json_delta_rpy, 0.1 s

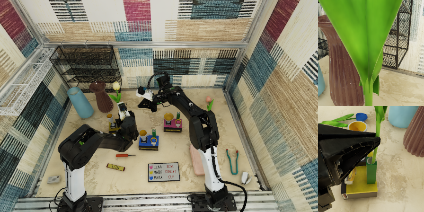R 442 35 194, 0 88 -47, 100 0 -1, 0. L 440 149 169, 88 47 -2, 47 -88 -5, 4. Camera -116 -60 887, 62 -1 -78, -3 -100 -1

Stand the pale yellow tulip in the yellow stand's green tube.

{"left": {"position": {"x": -0.7, "y": -0.5, "z": 0.0}, "grip": 0.00}}
